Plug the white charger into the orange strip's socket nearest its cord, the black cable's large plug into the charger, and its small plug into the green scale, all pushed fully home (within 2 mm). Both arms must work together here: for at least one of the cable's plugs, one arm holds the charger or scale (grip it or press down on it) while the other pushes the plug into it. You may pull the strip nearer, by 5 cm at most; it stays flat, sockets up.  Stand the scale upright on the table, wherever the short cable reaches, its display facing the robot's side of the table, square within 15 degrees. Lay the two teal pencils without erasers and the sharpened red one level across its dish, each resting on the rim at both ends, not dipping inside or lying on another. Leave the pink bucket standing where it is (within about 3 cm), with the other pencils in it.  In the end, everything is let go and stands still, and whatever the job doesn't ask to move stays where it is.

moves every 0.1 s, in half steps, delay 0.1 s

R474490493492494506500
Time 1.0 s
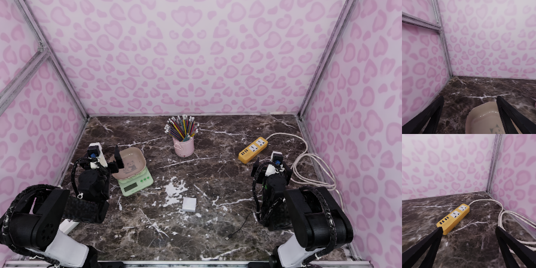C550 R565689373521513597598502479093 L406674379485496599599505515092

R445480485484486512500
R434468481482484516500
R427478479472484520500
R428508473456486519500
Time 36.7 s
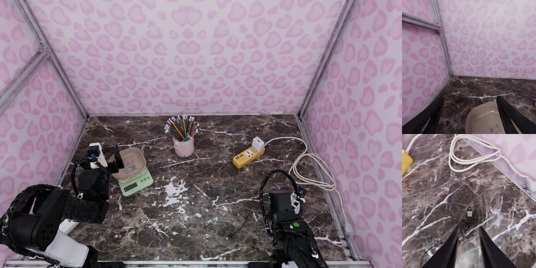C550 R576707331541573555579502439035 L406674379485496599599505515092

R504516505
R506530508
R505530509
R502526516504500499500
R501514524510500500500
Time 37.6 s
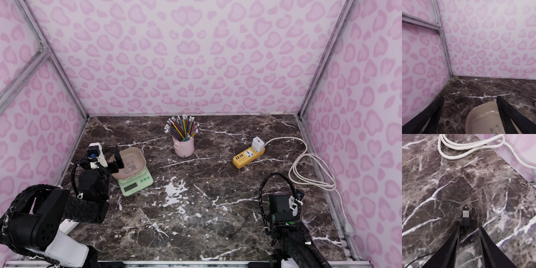C550 R578716330542576550578498437035 L406674379485496599599505515092

R504508518510500500500
R502510516508500501500
R502510516508500501500
R501502517510500500500
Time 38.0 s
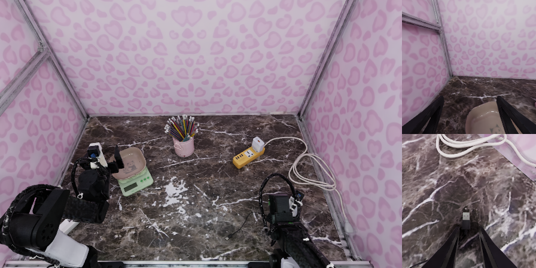C550 R579719331542576550578498437035 L406674379485496599599505515092

R501496517510500500500
R499494511507500499500
R499496508
R498498507
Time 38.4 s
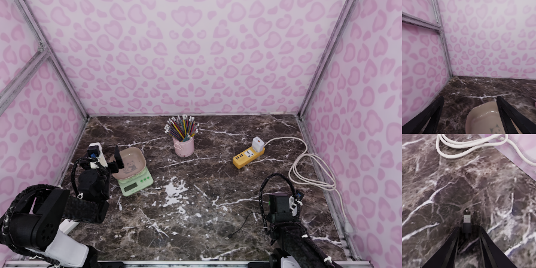C550 R579719332542575551577499437035 L406674379485496599599505515092

R499498506
R501496507
R501496504
hold
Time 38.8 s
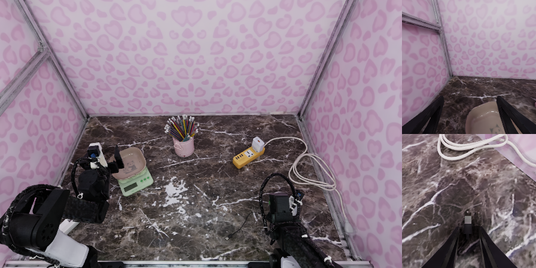C550 R579719333542574552577500437035 L406674379485496599599505515092

hold
hold
hold
hold
R502500499500500500466
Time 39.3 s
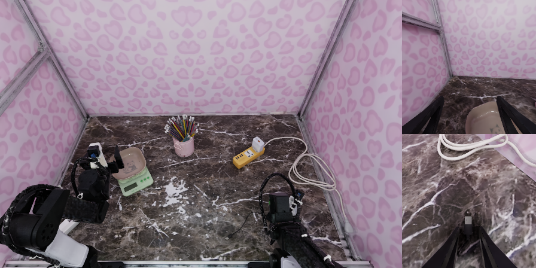C550 R579719333543574552577500437035 L406674379485496599599505515092

R502500499500500500466
R500500500500500500485
R499500498500500500488
R500500500500500500488
